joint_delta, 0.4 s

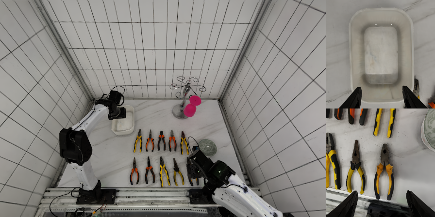R joints 42 36 35 -69 9 32, 118 -232 110, 36 12 -92, 16 -98 -7, 76. L joints -12 109 96 -54 -8 -18, 447 236 154, 40 5 -92, 12 -99 0, 58. Camera -116 -55 899, 65 0 -76, 0 -100 0

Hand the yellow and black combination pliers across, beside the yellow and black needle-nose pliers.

R507494510491505510501 L500500500500500500501
